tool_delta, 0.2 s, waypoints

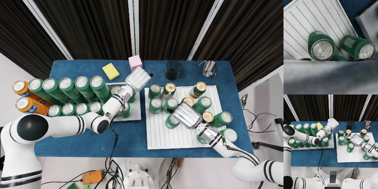R 169 695 181, -23 96 15, -80 -28 54, 75, tips -27 81 134, -36 142 143, -42 84 99, -60 84 95, -65 80 62. L 4 672 336, 22 96 19, 73 -29 62, 86, tips 19 76 138, 31 149 143, 34 83 89, 46 79 72, 62 74 65. Camera 861, 0 93 38, 100 0 0

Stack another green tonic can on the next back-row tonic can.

R500500500500500500507t500501499i500500500r500500500 L477517511495502502506t500500500i500500500
